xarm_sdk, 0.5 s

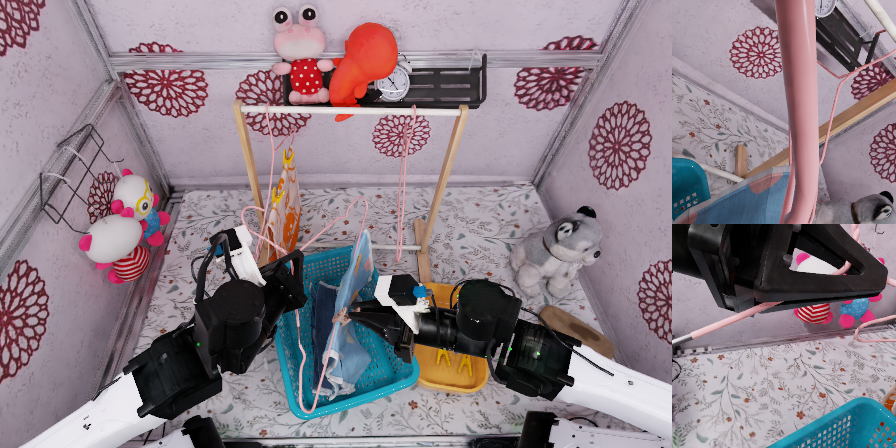R 149 24 341, 31 94 -17, 95 -30 8, 11. L 227 121 374, 91 -39 -18, -16 -69 70, 5. Camera -130 61 886, 64 -1 -77, -2 -100 -1
right.set_servo_cartesian([148.5, 23.6, 340.9, 154.1, -79.2, 98.0])
right.set_gripper_position(105)
left.set_servo_cartesian([226.6, 121.4, 374.0, 104.2, -43.4, 57.0])
left.set_gripper_position(45)

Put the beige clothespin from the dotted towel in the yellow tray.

right.set_servo_cartesian([146.4, 18.9, 324.5, 162.1, -76.7, 90.1])
right.set_gripper_position(74)
left.set_servo_cartesian([226.1, 119.4, 377.1, 103.1, -42.4, 57.3])
left.set_gripper_position(0)
